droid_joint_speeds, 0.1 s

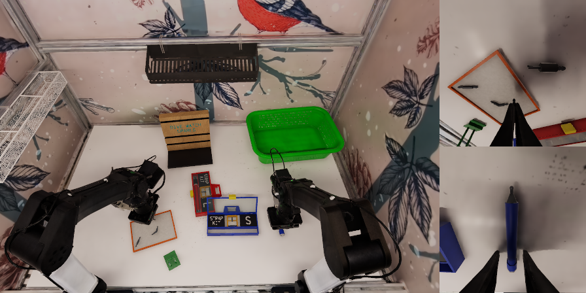R joints 10 89 44 -45 0 6, 224 -266 17, -2 0 -100, 7 -100 0, 33. L joints -25 96 58 -50 0 -99, 255 188 43, 1 -1 -100, 96 -27 1, 4. Camera -116 -58 876, 63 0 -77, -2 -100 -1

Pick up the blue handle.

[0.00, 0.00, 0.00, 0.00, 0.00, 0.00, 0.64, 0.00, 0.00, 0.00, 0.00, 0.00, 0.00, 1.00]
